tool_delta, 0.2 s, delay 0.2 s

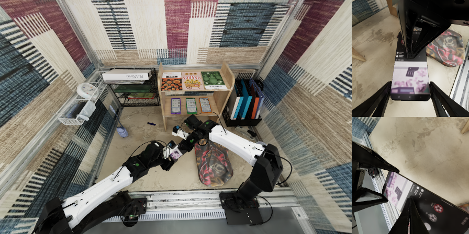R 24 644 284, -56 82 -10, 43 39 81, 0. L -32 655 243, 59 67 44, 60 -1 -80, 72. Camera 799, -1 78 63, 100 1 0

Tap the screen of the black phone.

R505497481498499500500 L502500500500501500485
